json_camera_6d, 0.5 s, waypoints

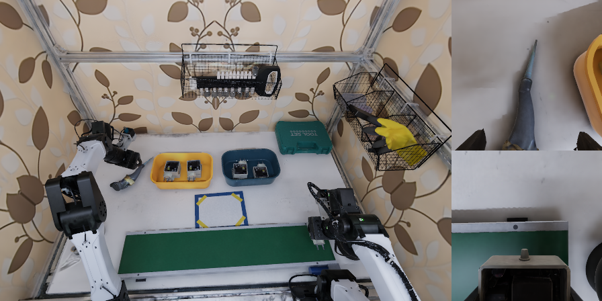R 309 259 780, -2 33 94, 100 -1 3, 59. L -386 42 962, 17 24 96, 95 21 -22, 75. Camera 867, 2 -65 -76
{"right": {"position": [0.309, 0.259, 0.780], "rotation": [-0.018, -0.942, 0.335, 1.000, -0.009, 0.028], "gripper": 0.059}, "left": {"position": [-0.386, 0.042, 0.962], "rotation": [0.252, -0.947, 0.199, 0.953, 0.208, -0.219], "gripper": 0.075}}

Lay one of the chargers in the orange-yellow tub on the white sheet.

{"right": {"position": [0.306, 0.273, 0.797], "rotation": [-0.062, -0.959, 0.277, 0.997, -0.046, 0.063], "gripper": 0.018}, "left": {"position": [-0.255, 0.027, 0.906], "rotation": [0.018, -0.983, 0.182, 1.000, 0.017, -0.005], "gripper": 0.081}}
